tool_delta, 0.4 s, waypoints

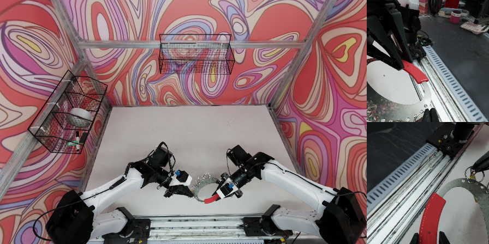R 132 726 205, -72 55 -41, -57 -14 81, 18. L 25 706 208, 85 33 -41, -40 -11 -91, 1. Camera 880, 0 77 63, 100 0 0

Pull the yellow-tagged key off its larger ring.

R483476501505495507482 L508510492495506492499
